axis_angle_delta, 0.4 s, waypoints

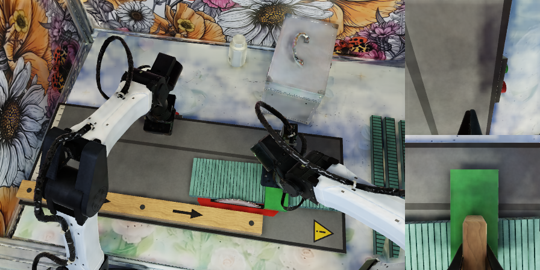R 266 -129 94, 42 -4 -91, -11 -99 0, 20. L 400 166 84, 18 -3 -98, 98 -12 19, 0. Camera -37 37 896, 45 3 -89, 3 -100 -2

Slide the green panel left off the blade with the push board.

right position: -0.7 -2.5 4.2; rotation: -0.37 0.63 -0.69 0.1; gripper: 0.0
left position: 0.0 0.0 0.0; rotation: -0.21 -0.05 0.98 0.1
